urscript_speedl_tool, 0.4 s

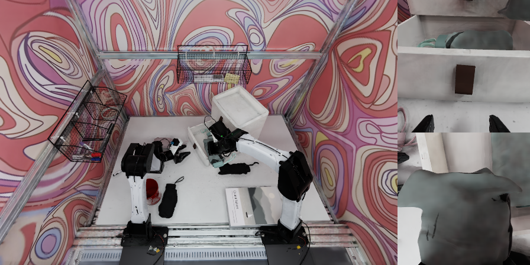R 75 755 502, -27 89 37, 95 19 24, 49. L -75 842 563, 87 18 46, 47 -1 -88, 47. Camera 882, 0 77 64, 100 0 0

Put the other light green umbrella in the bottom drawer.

speedl(in_tool([0.172, 0.003, 0.117, 0.11, 0.00, -0.24]), a=5) # right
rq_move(233) # right
speedl(in_tool([0.000, 0.000, 0.000, 0.00, 0.00, 0.00]), a=5) # left
rq_move(117) # left
